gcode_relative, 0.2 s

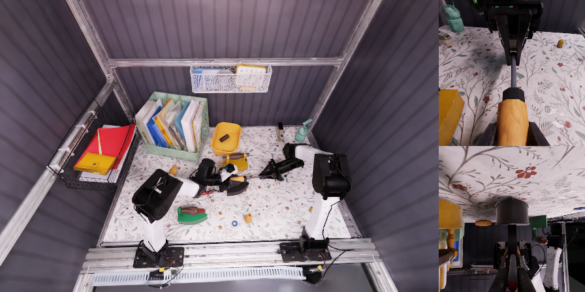R 320 -168 93, -14 85 -51, -99 -14 2, 8. L 303 -42 97, 14 -94 -32, -99 -15 0, 28. Camera -118 57 883, 63 -2 -78, -4 -100 0

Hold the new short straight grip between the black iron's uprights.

T1 G91 G1 X-0.2 Y-0.2 Z-0.3 A0.0 B0.0 C0.0 S0.0
T2 G91 G1 X0.0 Y0.0 Z0.0 A0.0 B0.0 C0.0 S17.2
